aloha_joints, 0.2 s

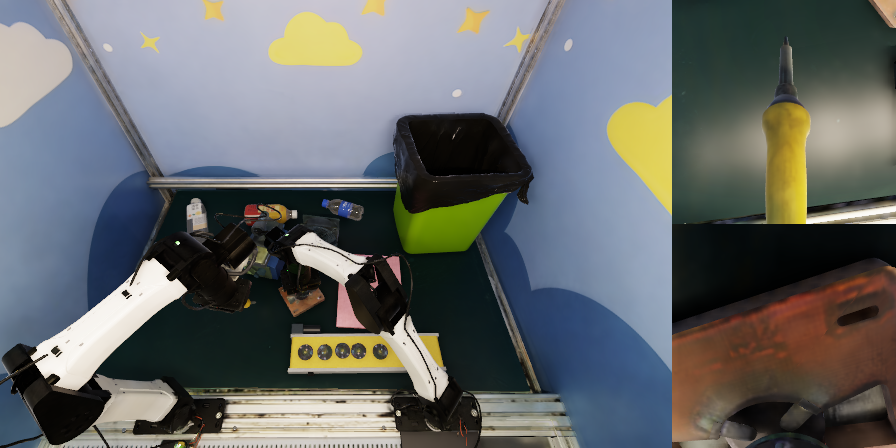R joints 48 136 117 -72 0 33, 312 31 41, -1 -1 -100, 24 -97 1, 39. L joints -38 77 81 -86 -3 -27, 192 168 213, 14 -2 -99, -18 -98 0, 14. Camera -121 -53 879, 64 -2 -77, -1 -100 1
[-0.659, 1.350, 1.418, -1.503, -0.052, -0.469, 0.14, 0.833, 2.374, 2.049, -1.256, 0.001, 0.584, 0.40]

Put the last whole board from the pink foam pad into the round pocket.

[-0.659, 1.350, 1.418, -1.503, -0.052, -0.469, 0.00, 0.838, 2.387, 2.055, -1.256, 0.003, 0.583, 0.30]
